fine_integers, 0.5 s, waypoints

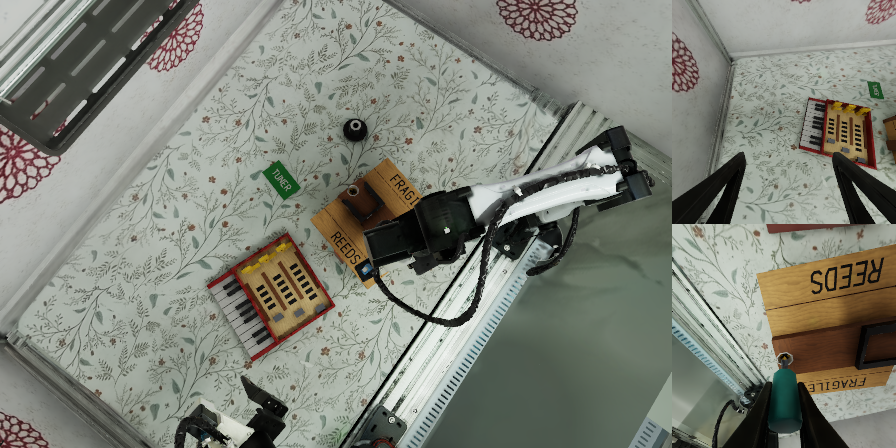R 175 -68 164, 1 0 -100, 91 -42 1, 24. L 270 330 227, 76 -7 -64, -10 -100 -1, 89. Camera 219 106 985, 11 -15 -98, -81 -59 0
17522,-6753,16371,26451,16808,48,2372,26987,33010,22719,28120,-1410,13116,8899

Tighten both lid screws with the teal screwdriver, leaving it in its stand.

17635,-6509,15847,26457,16842,56,1260,26985,32994,22698,28120,-1418,13090,8936
